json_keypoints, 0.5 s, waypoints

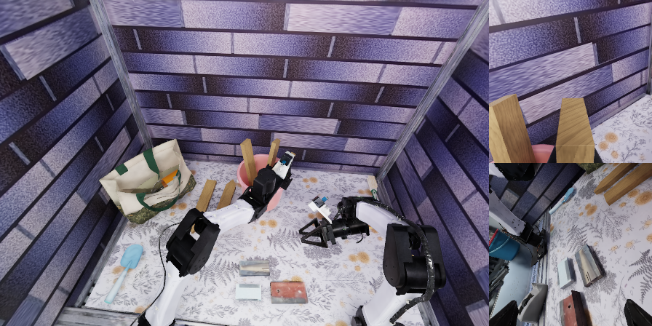R 260 -154 159, -7 95 -30, 68 -18 -71, 87. L 506 -118 254, 83 -56 2, -54 -82 -20, 18. Camera -115 51 885, 70 -1 -71, -1 -100 1
{"right": {"points": [268.6, -268.5, 194.8, 224.2, -144.9, 196.8, 296.8, -163.7, 120.9]}, "left": {"points": [406.1, -51.2, 250.8, 495.4, -133.6, 249.9, 515.9, -102.7, 257.6]}}

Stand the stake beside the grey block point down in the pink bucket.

{"right": {"points": [268.6, -268.5, 194.8, 223.8, -144.8, 197.3, 297.2, -163.8, 120.5]}, "left": {"points": [406.1, -51.2, 250.4, 492.3, -138.3, 248.5, 519.0, -98.0, 258.8]}}
